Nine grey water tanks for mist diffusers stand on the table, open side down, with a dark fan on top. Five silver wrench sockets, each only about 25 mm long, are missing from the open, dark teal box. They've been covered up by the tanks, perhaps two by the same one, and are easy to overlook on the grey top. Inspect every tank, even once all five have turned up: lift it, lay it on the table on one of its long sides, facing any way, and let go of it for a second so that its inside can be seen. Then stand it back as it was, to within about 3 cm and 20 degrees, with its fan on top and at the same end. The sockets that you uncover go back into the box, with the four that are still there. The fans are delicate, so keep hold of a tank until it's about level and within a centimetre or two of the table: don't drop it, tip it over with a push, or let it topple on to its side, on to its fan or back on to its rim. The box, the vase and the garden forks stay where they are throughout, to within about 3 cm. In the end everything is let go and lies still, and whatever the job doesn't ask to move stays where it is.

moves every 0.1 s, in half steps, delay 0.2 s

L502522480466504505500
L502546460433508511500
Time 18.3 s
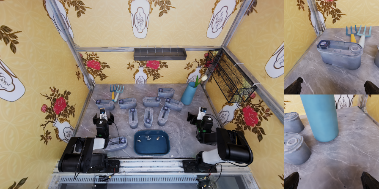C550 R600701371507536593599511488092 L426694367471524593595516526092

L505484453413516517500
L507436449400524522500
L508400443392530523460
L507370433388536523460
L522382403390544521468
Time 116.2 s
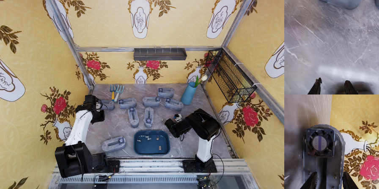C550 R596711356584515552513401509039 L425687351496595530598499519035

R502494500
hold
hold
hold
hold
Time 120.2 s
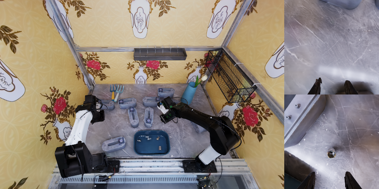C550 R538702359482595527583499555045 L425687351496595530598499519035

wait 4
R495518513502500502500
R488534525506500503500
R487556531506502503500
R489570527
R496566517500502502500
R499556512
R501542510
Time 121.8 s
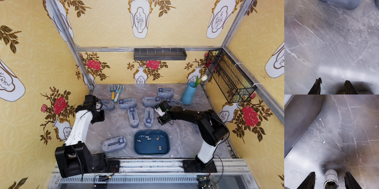C550 R535718364482594528583499556045 L425687351496595530598499519035

R510512495498502500460
R510512495498502500460
R509512493498502500475
R509512493498502498482
R509512491498502498482
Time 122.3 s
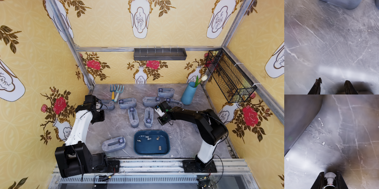C550 R535718364482594528583499555019 L425687351496595530598499519035

R509512491496502498482
R514492480491502495490
R519474472487502493490
R510442441487492491490
R495410414489484493490
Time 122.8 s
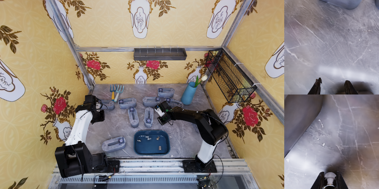C550 R536718363483595528583499555019 L425687351496595530598499519035

R475378392496474496490
R461366375498464498490
R460372365491460491490
R464384361484458483490
R454430362480452478490
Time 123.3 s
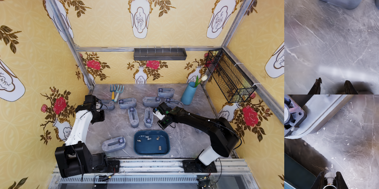C550 R530700344481596521572499570019 L425687351496595530598499519035

R446474361479450474490
R456550382479458470490
R465608409481466468490
R482622442487478473490
R490610459492486481490
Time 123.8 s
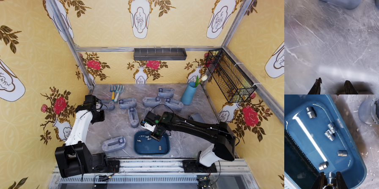C550 R517698319491599505545500590019 L425687351496595530598499519035

R492574479497492492490
R491550491
R500534496500498500490
R507526493500500496490
R505516493
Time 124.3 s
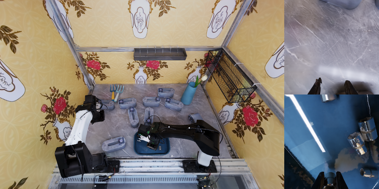C550 R516715314499600500539500592019 L425687351496595530598499519035

R505508493
R506504495
R508502495
R508502495
R508502495
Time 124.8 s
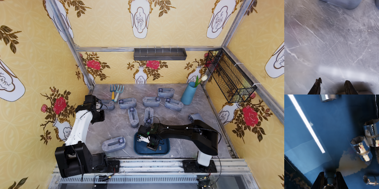C550 R516717314499600500539500592019 L425687351496595530598499519035

R510502495
R510502497
R508500499
R504498500
hold
hold
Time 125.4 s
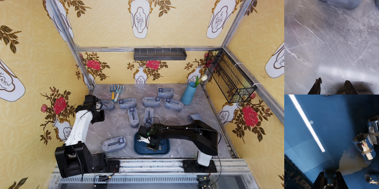C550 R517718313501600500539500592019 L425687351496595530598499519035

hold
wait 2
R498500500500498502516
R498498500500498502516
R498498500500498502514
hold
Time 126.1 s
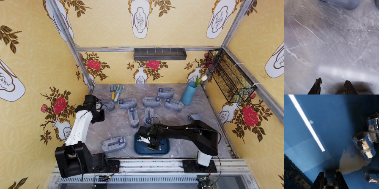C550 R517718313502600500539500592033 L425687351496595530598499519035

hold
hold
R508476499500500496500
R520452498499500490500
R546418519513502487500
R565390542527506485500
